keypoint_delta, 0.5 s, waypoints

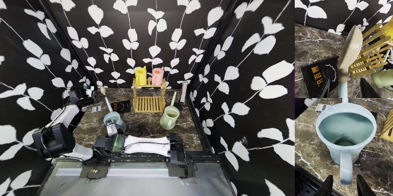R -209 603 198, -34 69 64, 89 0 46, 41. L -375 571 482, 61 37 70, 72 -62 -30, 50. Camera 799, 1 77 64, 100 -1 0

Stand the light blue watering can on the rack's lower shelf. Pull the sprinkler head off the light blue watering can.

R495520513499504493506504498 L509506516495502506500496502
